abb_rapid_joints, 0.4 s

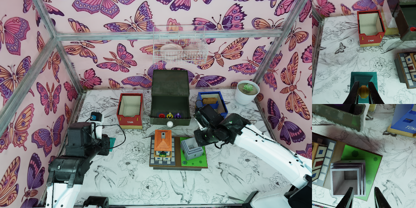R joints 40 82 75 -62 10 22, 263 -120 201, 38 10 -92, 28 -96 1, 32. L joints -4 44 58 -56 2 3, 233 281 274, 74 -9 -66, -13 -99 -1, 13. Camera -123 71 906, 64 0 -77, -1 -100 -1
T_ROB_R: MoveAbsJ [40.3,81.6,75.1,-62.4,10.0,22.0], vmax, fine, tool0;
T_ROB_R: g_MoveTo 32.2;
T_ROB_L: MoveAbsJ [-4.1,43.5,58.3,-56.4,1.7,3.1], vmax, fine, tool0;
T_ROB_L: g_MoveTo 12.9;

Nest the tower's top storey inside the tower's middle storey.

T_ROB_R: MoveAbsJ [40.1,82.8,76.6,-63.4,9.0,21.6], vmax, fine, tool0;
T_ROB_R: g_MoveTo 31.5;
T_ROB_L: g_MoveTo 6.8;
